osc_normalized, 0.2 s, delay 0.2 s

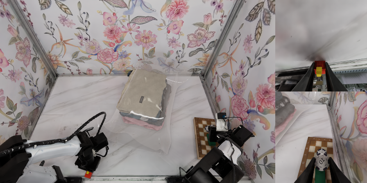R 254 -468 95, 78 -5 -62, -5 -100 2, 38. L 71 175 20, -20 7 -98, -26 -97 -1, 27. Camera -133 -67 876, 64 0 -77, 0 -100 -1

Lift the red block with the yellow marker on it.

[-0.003, 0.002, 0.000, 0.000, 0.006, 0.002, 0.42, 0.000, 0.000, 0.000, 0.000, 0.000, 0.000, 0.60]
